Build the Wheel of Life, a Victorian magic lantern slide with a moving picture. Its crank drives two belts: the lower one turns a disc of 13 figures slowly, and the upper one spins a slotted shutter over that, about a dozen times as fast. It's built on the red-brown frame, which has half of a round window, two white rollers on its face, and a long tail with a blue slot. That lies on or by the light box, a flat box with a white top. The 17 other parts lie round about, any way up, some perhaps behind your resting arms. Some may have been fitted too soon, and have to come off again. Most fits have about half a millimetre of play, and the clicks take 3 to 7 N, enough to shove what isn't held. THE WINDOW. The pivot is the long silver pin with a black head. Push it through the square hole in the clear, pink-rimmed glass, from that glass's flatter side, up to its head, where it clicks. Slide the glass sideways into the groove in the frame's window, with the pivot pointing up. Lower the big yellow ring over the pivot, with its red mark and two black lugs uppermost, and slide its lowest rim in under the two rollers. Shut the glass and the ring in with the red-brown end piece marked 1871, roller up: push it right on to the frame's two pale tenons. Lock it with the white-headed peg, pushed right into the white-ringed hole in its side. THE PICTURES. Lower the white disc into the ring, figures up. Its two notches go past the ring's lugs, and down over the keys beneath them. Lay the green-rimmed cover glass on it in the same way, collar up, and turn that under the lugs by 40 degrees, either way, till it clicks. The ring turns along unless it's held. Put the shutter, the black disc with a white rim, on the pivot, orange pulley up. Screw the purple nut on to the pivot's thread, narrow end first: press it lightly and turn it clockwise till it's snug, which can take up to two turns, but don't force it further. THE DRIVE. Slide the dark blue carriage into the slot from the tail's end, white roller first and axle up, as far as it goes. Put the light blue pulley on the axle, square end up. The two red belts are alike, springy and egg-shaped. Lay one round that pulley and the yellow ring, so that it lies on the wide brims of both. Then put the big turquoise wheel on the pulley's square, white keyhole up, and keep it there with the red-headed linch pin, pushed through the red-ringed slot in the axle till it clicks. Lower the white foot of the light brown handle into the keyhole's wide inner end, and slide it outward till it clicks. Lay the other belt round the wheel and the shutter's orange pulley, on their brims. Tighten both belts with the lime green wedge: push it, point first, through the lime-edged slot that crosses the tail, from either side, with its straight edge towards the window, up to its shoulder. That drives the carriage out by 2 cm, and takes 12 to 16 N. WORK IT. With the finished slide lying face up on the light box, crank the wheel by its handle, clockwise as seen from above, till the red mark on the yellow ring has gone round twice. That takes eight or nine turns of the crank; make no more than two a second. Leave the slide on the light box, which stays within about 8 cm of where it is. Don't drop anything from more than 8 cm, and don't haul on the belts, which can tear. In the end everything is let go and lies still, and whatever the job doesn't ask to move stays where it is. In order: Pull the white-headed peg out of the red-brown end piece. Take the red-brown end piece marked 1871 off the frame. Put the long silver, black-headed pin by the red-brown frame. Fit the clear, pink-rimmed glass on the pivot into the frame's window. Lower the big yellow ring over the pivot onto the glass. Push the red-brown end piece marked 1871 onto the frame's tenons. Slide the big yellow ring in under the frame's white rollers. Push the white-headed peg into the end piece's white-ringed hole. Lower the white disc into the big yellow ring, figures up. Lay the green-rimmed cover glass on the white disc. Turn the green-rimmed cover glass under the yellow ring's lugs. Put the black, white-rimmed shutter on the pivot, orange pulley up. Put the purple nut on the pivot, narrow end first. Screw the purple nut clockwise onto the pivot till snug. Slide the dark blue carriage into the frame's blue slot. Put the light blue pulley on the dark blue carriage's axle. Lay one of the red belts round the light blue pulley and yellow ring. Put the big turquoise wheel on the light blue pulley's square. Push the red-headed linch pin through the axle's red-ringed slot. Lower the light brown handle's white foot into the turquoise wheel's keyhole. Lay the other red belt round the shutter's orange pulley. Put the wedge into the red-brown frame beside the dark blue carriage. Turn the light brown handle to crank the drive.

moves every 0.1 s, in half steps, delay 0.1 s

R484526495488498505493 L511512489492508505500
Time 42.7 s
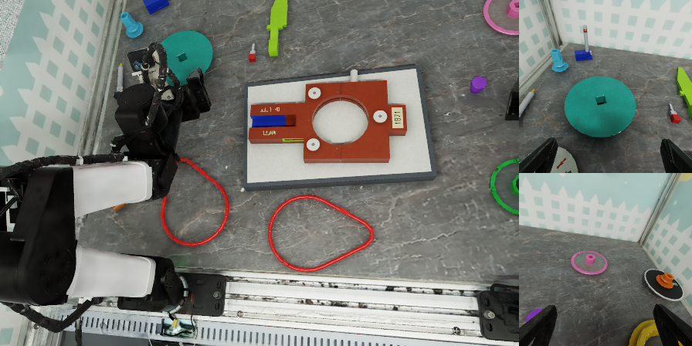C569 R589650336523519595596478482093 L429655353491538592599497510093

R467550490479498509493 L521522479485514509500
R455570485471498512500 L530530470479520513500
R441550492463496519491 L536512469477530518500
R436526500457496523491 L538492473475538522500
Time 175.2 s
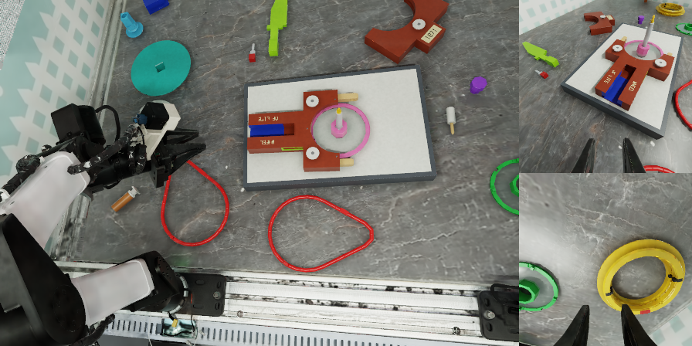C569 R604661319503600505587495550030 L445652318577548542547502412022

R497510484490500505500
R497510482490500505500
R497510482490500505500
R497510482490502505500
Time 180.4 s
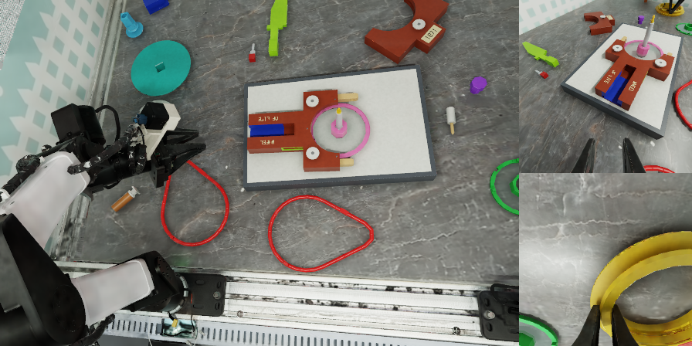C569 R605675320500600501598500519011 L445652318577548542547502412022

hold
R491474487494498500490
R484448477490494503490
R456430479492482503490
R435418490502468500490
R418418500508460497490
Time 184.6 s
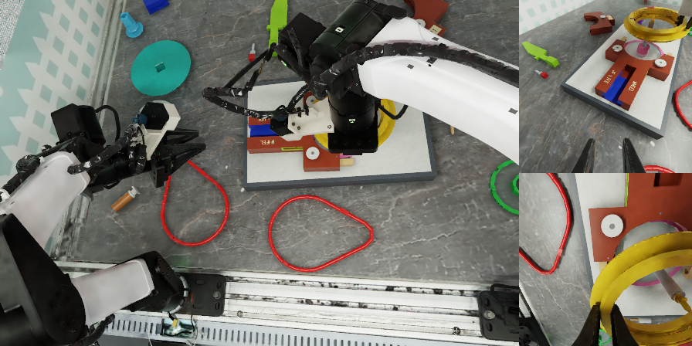C569 R509652310502600498506502600011 L445652318577548542547502412022

R489522511507494508490
R489520509506494506490
R487516511507494508490
R487514511507494508490
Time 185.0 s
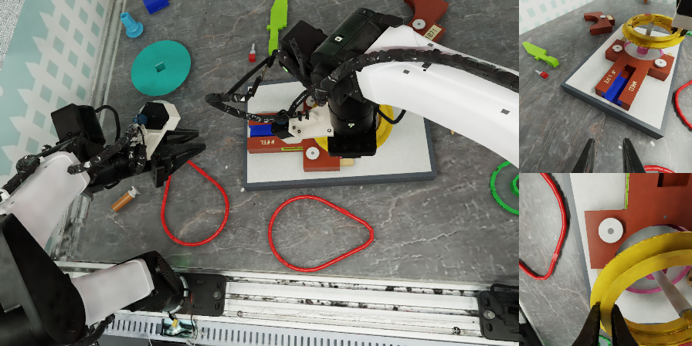C569 R509656310502600498505502600011 L445652318577548542547502412022

R489514509506494506490
R489516509506494506490
R491510509506496506490
R490506507506496506490
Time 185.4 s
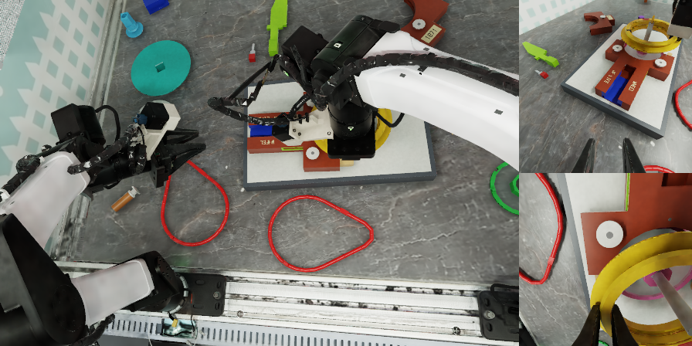C569 R509659310502600498505502600011 L445652318577548542547502412022

R488498507506496506490
R489496509506496506490
R491496509506496506490
R491496509506496506490
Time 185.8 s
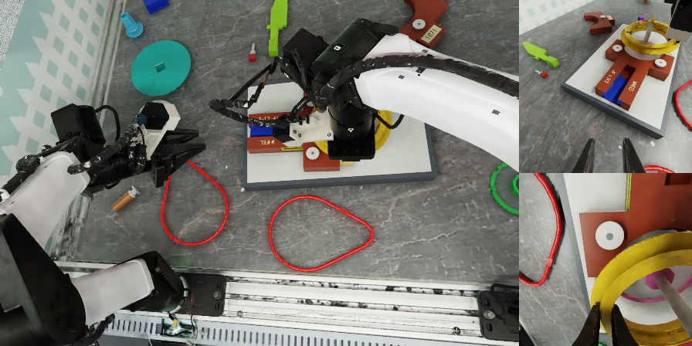C569 R509659310501600499505501600011 L445652318577548542547502412021

R492496507504496506490
R496494504504496504490
R498494502
R498492500
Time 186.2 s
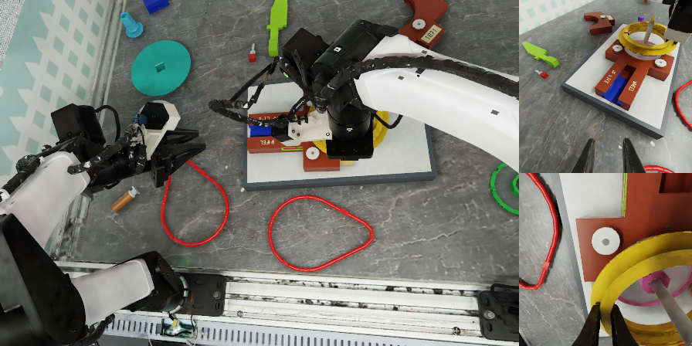C569 R508660311500600500504500600011 L445652318577548542547502412021

R500490500
R500490500
R500490500
R500490500
R500490500
R500492500
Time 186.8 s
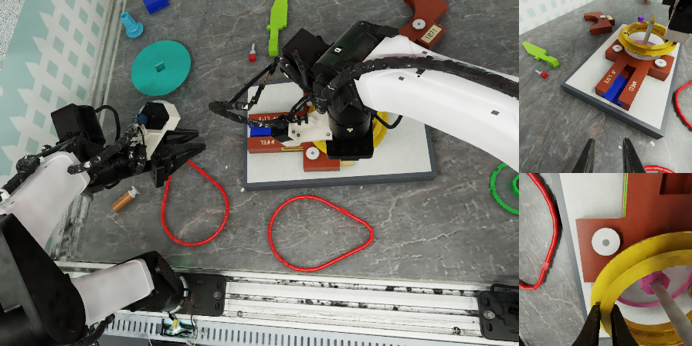C569 R508659311499600500503500600011 L445652318577548542547502412021

R500496500
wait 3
R500508500
R500514500498500502490
R502518500
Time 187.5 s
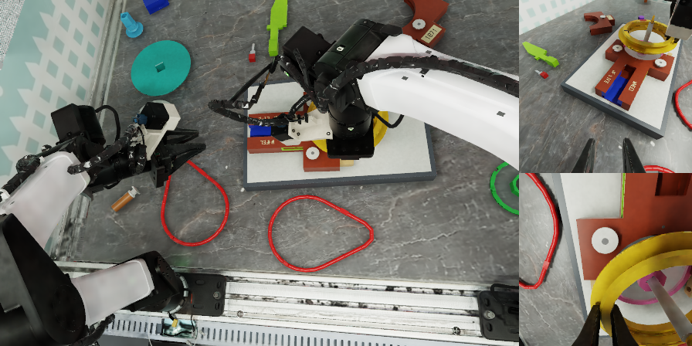C569 R508659311499600501503499600011 L445652318577548542547502412021

R500520498496500502490
R494512498
R488508499
R486508497
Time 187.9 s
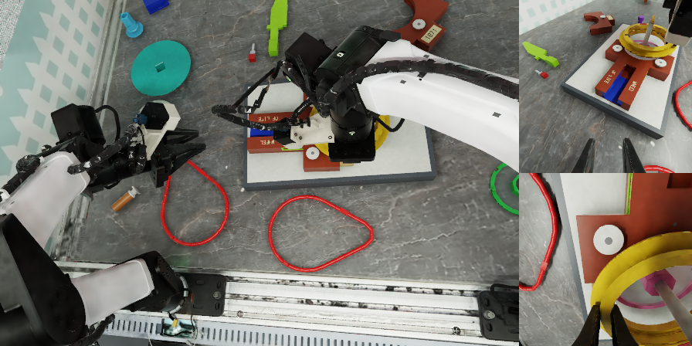C569 R509661311499600501503499600011 L445652318577548542547502412021

R482508497496502502490
R480508499
R476508500
R472508500
R472512498
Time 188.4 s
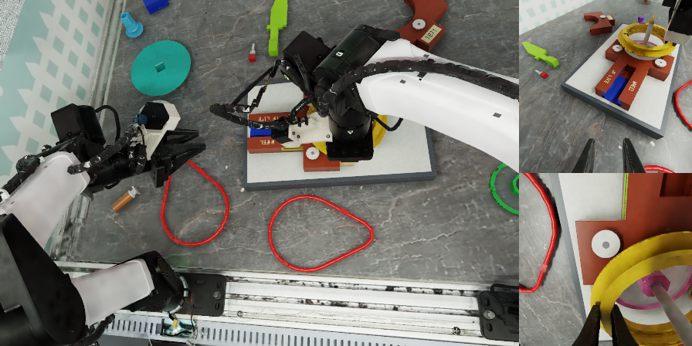C569 R507660311498600502503498600011 L445652318577548542547502412021

R480518495494502498490
R486520495492502499490
R490520497492504499490
R492520497492504499490
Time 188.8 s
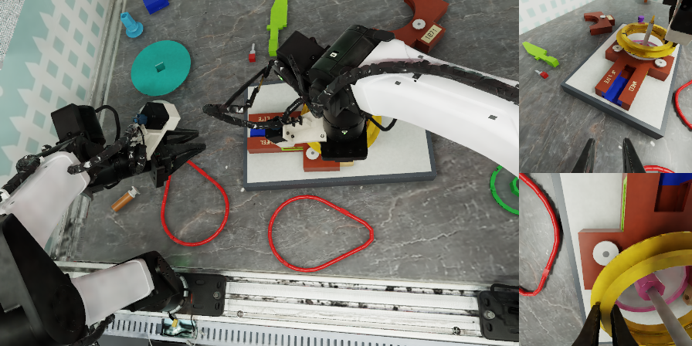C569 R506660311497600502503498600011 L445652318577548542547502412021

R492520497494504498490
R492520497494504498490
R492516499494502498490
R494512496
R498512494
